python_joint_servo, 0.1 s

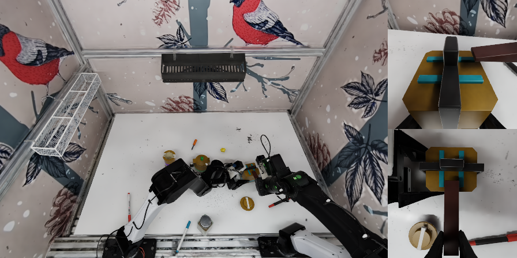R joints 22 57 41 -51 5 8, 212 -234 104, 38 8 -92, 22 -98 0, 16. L joints -51 136 67 56 26 6, 295 -190 32, 20 -95 -24, -98 -21 1, 62. Camera -119 49 883, 64 0 -77, -1 -100 -1
right.servo_j([0.377, 1.003, 0.723, -0.885, 0.080, 0.139])
right.gripper.move(0.016)
left.servo_j([-0.893, 2.372, 1.165, 0.971, 0.454, 0.098])
left.gripper.move(0.062)

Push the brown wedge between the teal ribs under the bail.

right.gripper.move(0.000)
left.servo_j([-0.893, 2.365, 1.159, 0.985, 0.454, 0.100])
left.gripper.move(0.055)
